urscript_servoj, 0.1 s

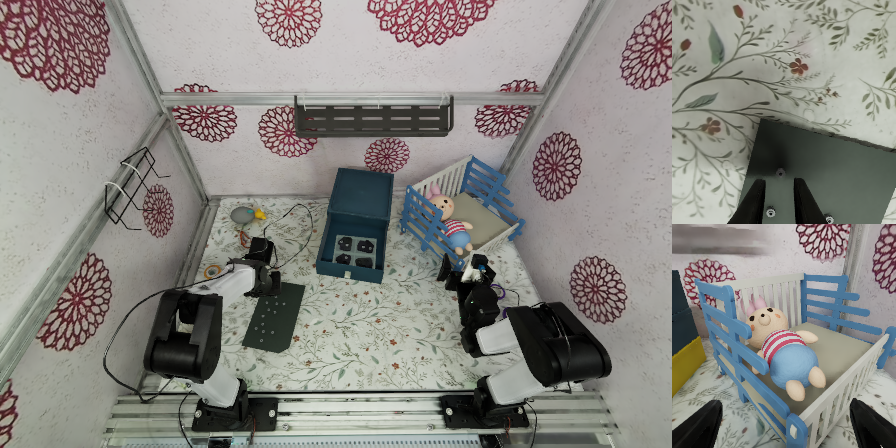R joints 6 90 9 78 15 2, 357 -311 143, 99 -15 -4, -15 -99 -1, 94. L joints -8 93 51 -30 -3 -12, 329 266 34, 32 1 -95, 7 -100 2, 21. Camera -116 62 882, 64 -1 -77, -1 -100 0
servoj([0.1003, 1.5744, 0.1638, 1.3590, 0.2634, 0.0357]) # right
rq_move(0) # right
servoj([-0.1398, 1.6223, 0.8920, -0.5314, -0.0513, -0.2103]) # left
rq_move(198) # left

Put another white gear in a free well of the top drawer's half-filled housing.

servoj([-0.1422, 1.6482, 0.9227, -0.5338, -0.0512, -0.1948]) # left
rq_move(195) # left
